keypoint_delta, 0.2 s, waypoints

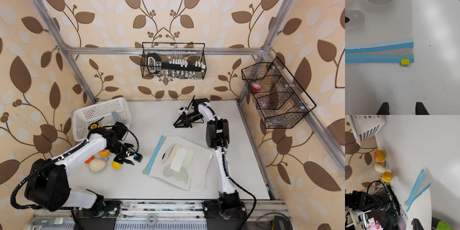R 18 790 556, -88 41 -23, 43 90 -6, 19. L -207 773 319, 42 90 -12, -40 7 -91, 25. Camera 882, 0 78 63, 100 1 0

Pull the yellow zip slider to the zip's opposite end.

done
